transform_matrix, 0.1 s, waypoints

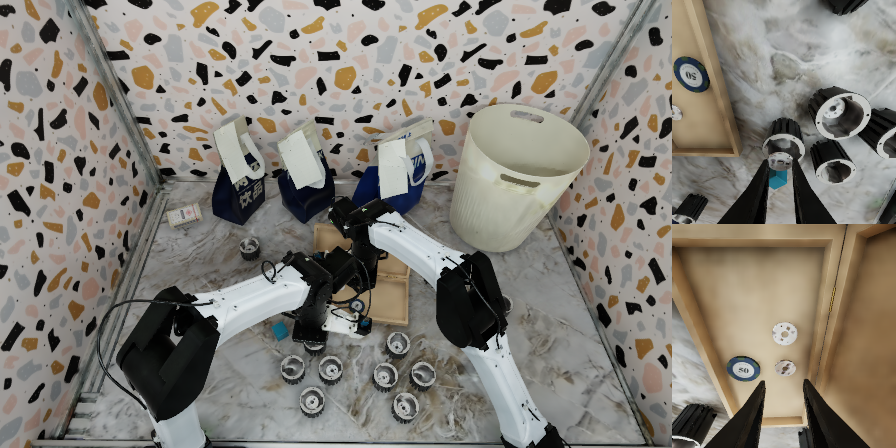R 384 -17 37, 2 1 -100, 99 -12 2, 42. L 242 84 66, 4 -4 -100, -99 12 -5, 23. Camera -109 53 868, 63 -1 -78, 0 -100 2
right matrix: 0.121 0.993 0.017 0.384 0.993 -0.121 0.012 -0.017 0.014 0.016 -1.000 0.037; gripper: 0.042
left matrix: -0.126 -0.991 0.043 0.242 -0.992 0.124 -0.038 0.084 0.032 -0.048 -0.998 0.066; gripper: 0.023

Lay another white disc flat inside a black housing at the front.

right matrix: 0.121 0.993 -0.008 0.381 0.992 -0.121 0.020 -0.013 0.019 -0.010 -1.000 0.031
left matrix: -0.118 -0.992 0.041 0.242 -0.993 0.117 -0.031 0.084 0.026 -0.044 -0.999 0.066; gripper: 0.013
